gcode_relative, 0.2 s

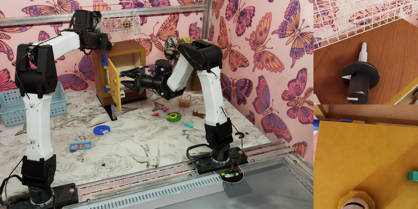R 411 -44 200, 52 85 6, 8 2 -100, 42. L 499 18 334, 80 -46 -37, -50 -87 0, 4. Camera -685 148 715, 82 -26 -51, -30 -95 0

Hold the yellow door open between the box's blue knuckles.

T1 G91 G1 X-3.0 Y-4.7 Z0.1 A-0.2 B0.1 C-0.2 S42.5
T2 G91 G1 X-0.2 Y0.8 Z-0.9 A0.2 B0.2 C0.0 S2.3
